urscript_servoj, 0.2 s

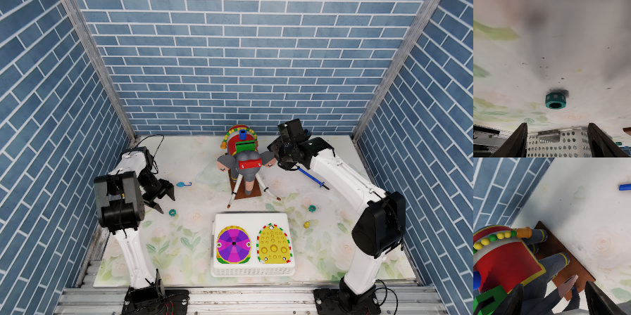R joints 27 106 99 -44 8 68, 455 -107 213, 63 16 -76, -52 -65 -56, 62. L joints 12 120 90 -78 18 -42, 325 322 55, -23 -35 -91, 84 -54 0, 62. Camera -123 63 882, 64 -2 -77, -1 -100 1
servoj([0.4710, 1.8457, 1.7218, -0.7601, 0.1347, 1.1947]) # right
rq_move(85) # right
servoj([0.2106, 2.0964, 1.5792, -1.3690, 0.3092, -0.7418]) # left
rq_move(83) # left

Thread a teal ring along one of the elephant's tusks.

servoj([0.4607, 1.8828, 1.8321, -0.8623, 0.1253, 1.1881]) # right
servoj([0.1775, 2.0656, 1.4952, -1.2534, 0.3360, -0.7716]) # left
rq_move(136) # left
